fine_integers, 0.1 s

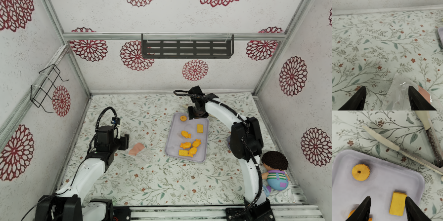R 496 -120 84, 42 -1 -91, 9 -99 5, 52. L 337 271 125, 80 -11 -59, -14 -99 1, 62. Camera -139 59 877, 65 -1 -76, -1 -100 0
49630,-12045,8450,30345,1498,6630,5175,33729,27101,12542,27367,-1841,13868,6196

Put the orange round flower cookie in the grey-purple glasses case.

53128,-6570,8054,30494,110,7655,5058,33734,27099,12556,27355,-1841,13889,6088
